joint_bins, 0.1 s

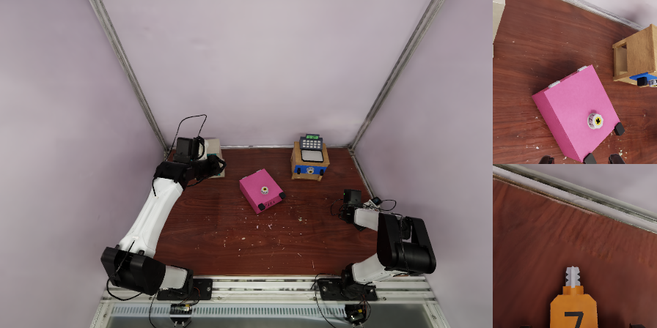R joints -8 89 33 -4 38 47, 282 -457 21, 28 -67 -69, -92 -38 0, 58. L joints -12 80 85 -47 19 -30, 368 174 289, 61 -46 -65, -4 -83 55, 35. Camera -112 59 873, 64 1 -77, 0 -100 -2

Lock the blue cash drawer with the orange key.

128 128 129 127 128 129 154 128 128 128 128 128 128 95
